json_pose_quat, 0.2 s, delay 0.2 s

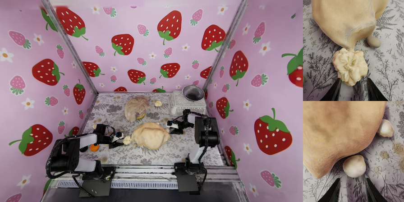R 271 -223 33, 5 64 -77, 100 -7 1, 43. L 203 173 30, 12 -75 -65, -99 -15 0, 43. Camera -133 -60 899, 64 -1 -77, -4 -100 -2
{"right": {"position": [0.271, -0.223, 0.033], "rotation": [0.230, -0.687, -0.642, -0.250], "gripper": 0.043}, "left": {"position": [0.203, 0.173, 0.030], "rotation": [0.273, 0.688, -0.591, 0.320], "gripper": 0.043}}

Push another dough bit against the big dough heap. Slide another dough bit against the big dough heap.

{"right": {"position": [0.270, -0.230, 0.051], "rotation": [0.251, -0.680, -0.633, -0.271]}, "left": {"position": [0.202, 0.179, 0.049], "rotation": [0.295, 0.678, -0.581, 0.338]}}
